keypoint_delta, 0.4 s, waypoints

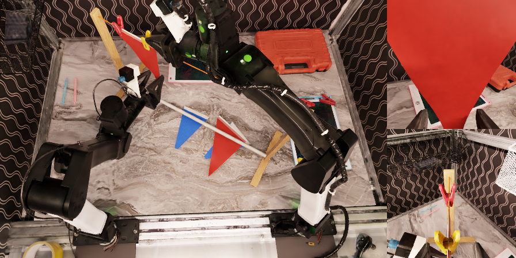R -94 489 434, -83 26 49, 51 2 86, 42. L -125 676 439, 51 0 86, 84 -24 -49, 50. Camera 866, -1 93 37, 100 1 0

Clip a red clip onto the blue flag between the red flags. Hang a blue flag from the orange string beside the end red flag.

R584491502524529535543562501 L484487441504547497493546496
